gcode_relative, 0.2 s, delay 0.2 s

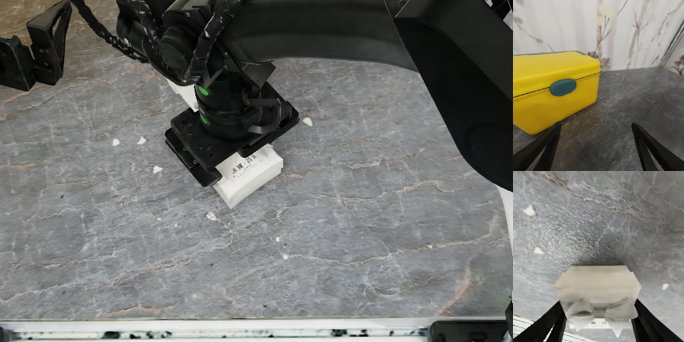R 214 -18 32, -1 0 -100, 61 -79 0, 72. L 357 205 115, 92 -32 -20, -32 -95 6, 95. Camera -113 -55 692, 42 2 -91, 0 -100 -2

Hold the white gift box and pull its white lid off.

T1 G91 G1 X0.6 Y-3.2 Z15.5 A0.6 B0.1 C-0.4 S68.9
T2 G91 G1 X-11.4 Y-22.4 Z-2.5 A0.4 B0.1 C-6.3 S94.8
